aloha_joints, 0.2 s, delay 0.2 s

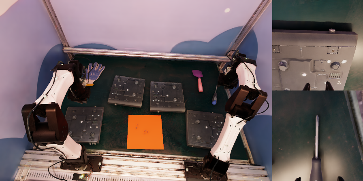R joints -17 140 131 -73 0 0, 478 -475 83, 13 -6 -99, -34 -94 1, 40. L joints 8 94 78 -75 1 0, 283 334 141, -2 -1 -100, 11 -99 1, 19. Camera -92 43 851, 55 2 -84, 6 -100 2
[0.140, 1.645, 1.370, -1.314, 0.010, -0.003, 0.19, -0.305, 2.438, 2.282, -1.270, 0.001, 0.007, 0.41]

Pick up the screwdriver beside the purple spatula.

[0.140, 1.645, 1.370, -1.314, 0.010, -0.003, 0.20, -0.304, 2.629, 2.658, -1.598, -0.014, 0.008, 0.42]
